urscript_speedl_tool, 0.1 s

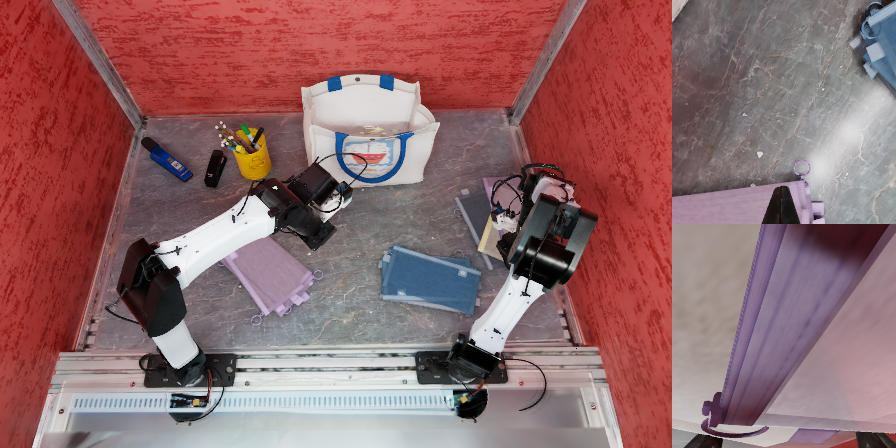R 464 967 407, 14 95 -29, 90 0 44, 79. L -42 835 418, 25 94 23, 66 0 -75, 0. Camera 982, -1 88 47, 100 1 0

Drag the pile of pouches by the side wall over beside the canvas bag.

speedl(in_tool([0.087, 0.033, -0.028, -0.06, 0.02, -0.19]), a=5) # right
rq_move(41) # right
speedl(in_tool([0.000, 0.000, 0.000, 0.00, 0.00, 0.00]), a=5) # left
rq_move(255) # left
